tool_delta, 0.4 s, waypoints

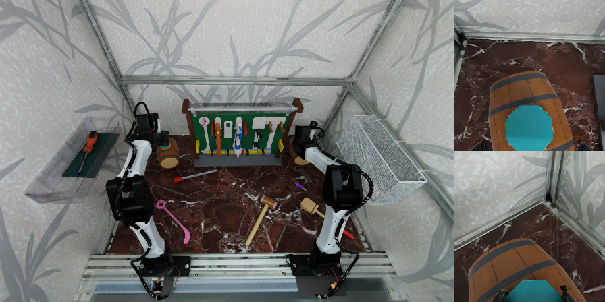R 435 726 679, 51 49 70, 81 1 -59, 38. L -318 669 632, -4 70 71, 100 0 6, 60. Camera 883, 1 77 64, 100 -1 0

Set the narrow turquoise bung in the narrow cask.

R498500501500500500462 L499502499500499500499
